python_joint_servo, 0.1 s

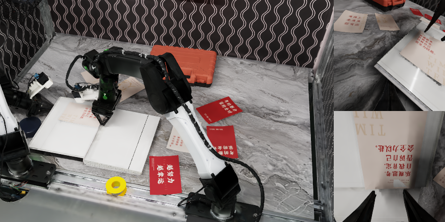R joints 58 135 116 -63 -6 -32, 245 122 56, -3 18 -98, 100 1 -3, 56. L joints 37 108 44 -35 55 88, 269 333 24, 41 -72 -56, -78 -60 20, 0. Camera -569 -286 938, 70 17 -70, 23 -97 0
right.servo_j([1.016, 2.360, 2.022, -1.098, -0.113, -0.556])
right.gripper.move(0.056)
left.servo_j([0.639, 1.892, 0.765, -0.619, 0.961, 1.541])
left.gripper.move(0.000)

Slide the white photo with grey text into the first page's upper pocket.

right.servo_j([1.013, 2.362, 1.996, -1.081, -0.095, -0.561])
